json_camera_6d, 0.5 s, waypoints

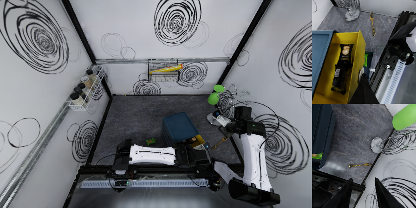R 429 150 693, 12 22 97, 76 -65 5, 50. L 226 291 661, 48 17 86, 47 78 -41, 0. Camera 893, 0 -65 -76
{"right": {"position": [0.429, 0.150, 0.693], "rotation": [-0.636, -0.732, 0.242, 0.762, -0.645, 0.050], "gripper": 0.050}, "left": {"position": [0.226, 0.291, 0.661], "rotation": [0.741, -0.605, -0.292, 0.474, 0.779, -0.411], "gripper": 0.000}}

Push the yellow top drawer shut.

{"right": {"position": [0.429, 0.150, 0.692], "rotation": [-0.633, -0.737, 0.238, 0.766, -0.640, 0.059], "gripper": 0.050}, "left": {"position": [0.215, 0.261, 0.681], "rotation": [0.740, -0.600, -0.303, 0.466, 0.783, -0.411], "gripper": 0.000}}
